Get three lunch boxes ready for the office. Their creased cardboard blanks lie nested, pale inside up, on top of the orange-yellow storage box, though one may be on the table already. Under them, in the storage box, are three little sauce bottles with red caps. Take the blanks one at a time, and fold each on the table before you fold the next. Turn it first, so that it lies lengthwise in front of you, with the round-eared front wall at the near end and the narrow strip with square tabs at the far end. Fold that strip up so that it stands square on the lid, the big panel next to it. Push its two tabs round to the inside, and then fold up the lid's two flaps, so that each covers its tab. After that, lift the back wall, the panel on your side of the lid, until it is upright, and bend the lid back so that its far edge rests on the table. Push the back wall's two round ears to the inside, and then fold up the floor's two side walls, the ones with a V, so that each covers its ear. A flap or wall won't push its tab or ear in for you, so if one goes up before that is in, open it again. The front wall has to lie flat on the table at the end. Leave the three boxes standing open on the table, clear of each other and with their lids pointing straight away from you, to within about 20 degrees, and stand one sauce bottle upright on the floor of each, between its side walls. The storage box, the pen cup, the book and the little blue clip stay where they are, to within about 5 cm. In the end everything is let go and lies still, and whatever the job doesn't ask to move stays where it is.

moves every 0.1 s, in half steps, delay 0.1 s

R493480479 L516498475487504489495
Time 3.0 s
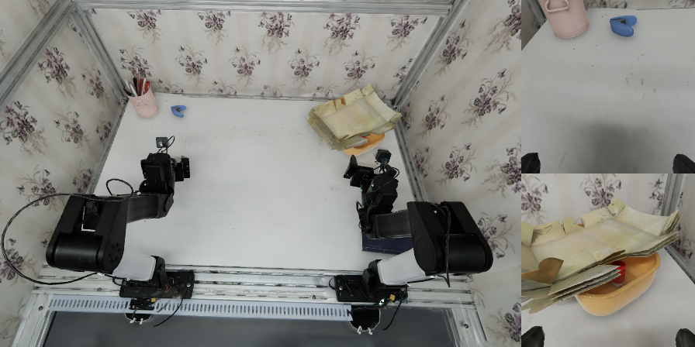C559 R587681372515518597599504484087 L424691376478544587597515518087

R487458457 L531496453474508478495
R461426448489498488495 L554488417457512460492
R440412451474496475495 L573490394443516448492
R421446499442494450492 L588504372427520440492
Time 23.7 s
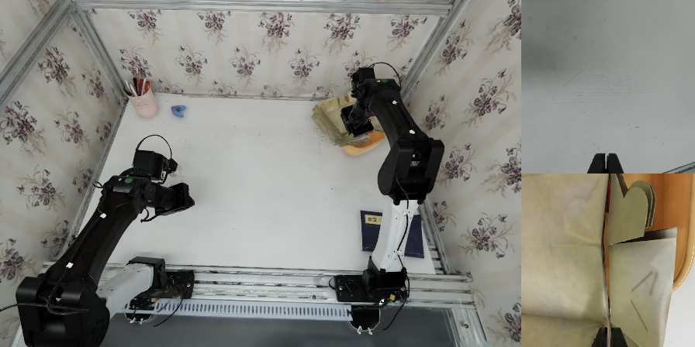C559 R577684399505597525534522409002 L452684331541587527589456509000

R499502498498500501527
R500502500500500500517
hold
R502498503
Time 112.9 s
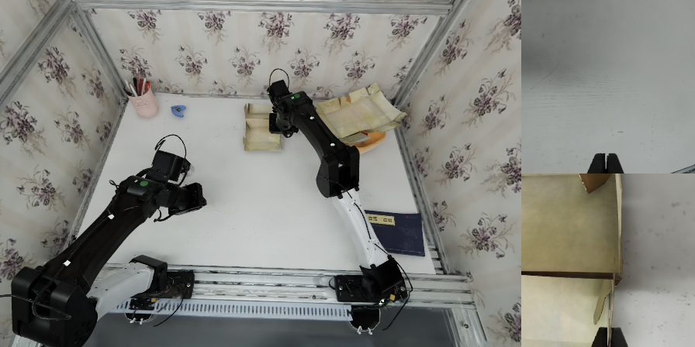C559 R521701416496593538600505500002 L460684332540587528589456508000

hold
hold
hold
R500502500500500500524
R500502500500500500524
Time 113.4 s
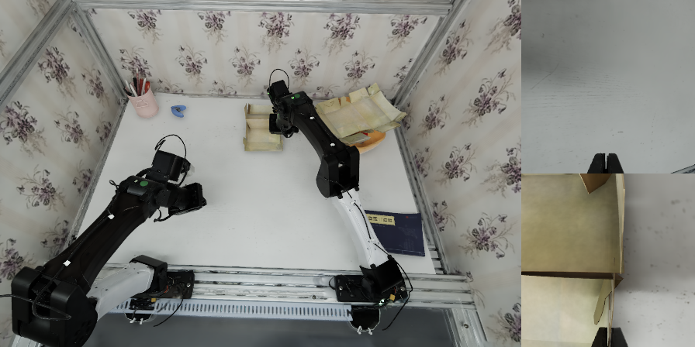C559 R521701415496593537600505500006 L460684332540587528589456508000

R501488493500500500515
R500472488
R502436478
R500392472506500503500
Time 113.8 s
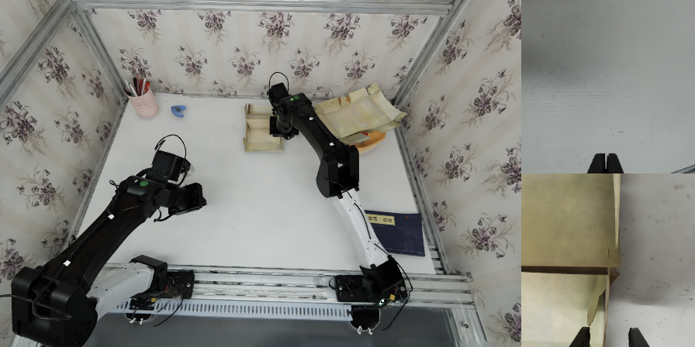C559 R522704414497594534600503499025 L460684332540587528589456508000

R518362439510500497500
R538346409511498491500
R552364417520490459500
R546384460532480431500
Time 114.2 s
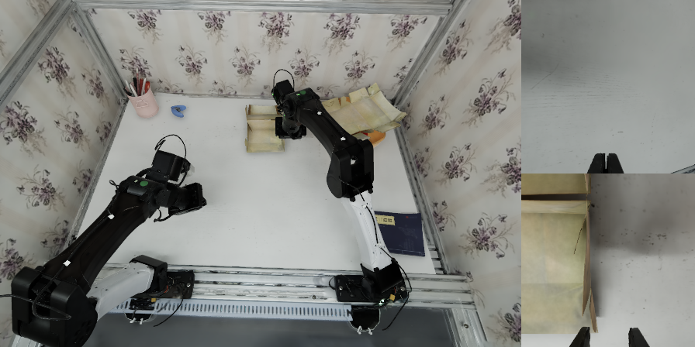C559 R528692402503596529600497500025 L460684332540587528589456508000

R543428491533474405500
R557470491524474385500
R571480492521476375500
R579478497524478372500
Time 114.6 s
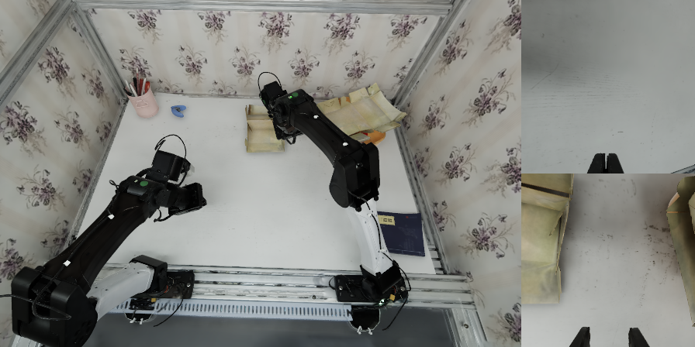C559 R532681398533583545590458512025 L460684332540587528589456508000

R579468510528476371500
R575456519534474375500
R566446536535480404500
R555432552540486436500
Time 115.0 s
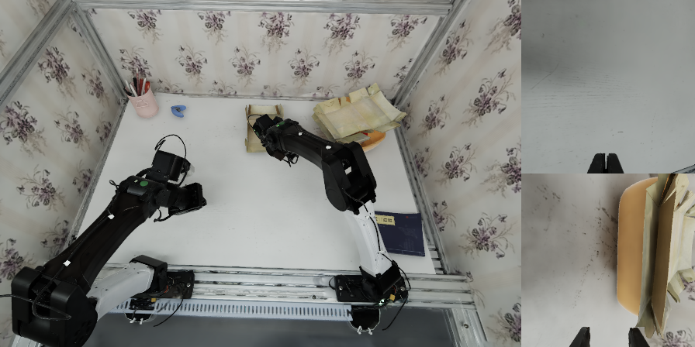C559 R545690396567550555543414526025 L460684332540587528589456508000

R536424563540494468500
R534432556536500486500
R526440545529502495500
R517450530524502498500
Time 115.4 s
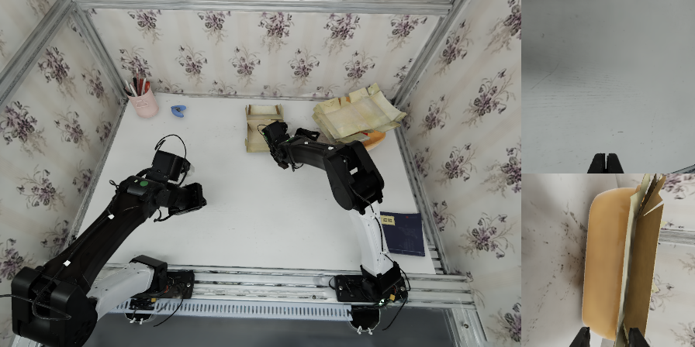C559 R552690403571532563523405522025 L460684332540587528589456508000

R507454517519502501500
R503454510517504502500
R502458503517504502500
R502458503515504503500
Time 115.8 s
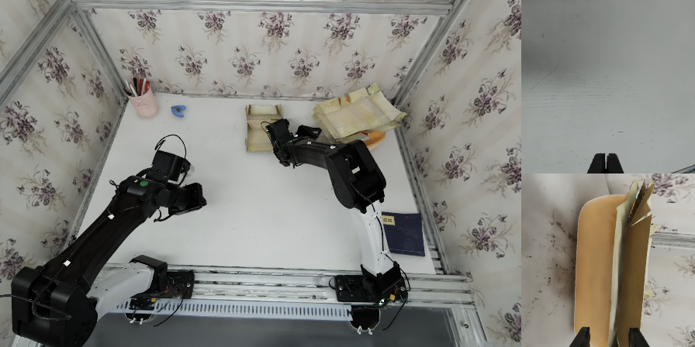C559 R553689405570529565522404519025 L460684332540587528589456508000

R504460502515504503500
R504460500514506501500
R504462500513504502500
R503468498510504501500
